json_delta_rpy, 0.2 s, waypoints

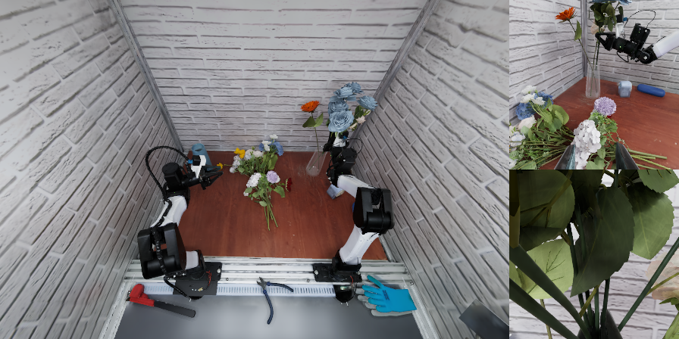R 557 -318 337, 96 4 29, 2 -100 8, 3. L 339 219 295, 41 -91 0, -91 -41 2, 29. Camera -131 64 894, 63 0 -78, 1 -100 1

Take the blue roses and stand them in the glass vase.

{"right": {"position": {"x": 12.0, "y": 5.2, "z": -55.3}, "rotation": {"roll": 1.3, "pitch": 6.4, "yaw": 8.1}, "grip": 0.00}, "left": {"rotation": {"roll": 0.0, "pitch": -0.1, "yaw": 0.0}}}
